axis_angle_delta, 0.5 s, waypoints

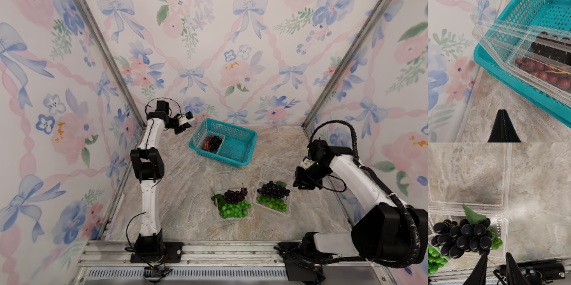R 239 -306 132, -2 14 -99, -39 -91 -12, 20. L 604 222 145, 43 -67 -61, -90 -26 -35, 0. Camera -49 74 797, 63 0 -78, 0 -100 0

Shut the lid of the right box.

right position: -3.0 -0.8 -0.2; rotation: 0.43 0.83 0.36 5.1; gripper: 2.0
left rotation: 0.18 -0.46 0.87 0.4; gripper: 0.1
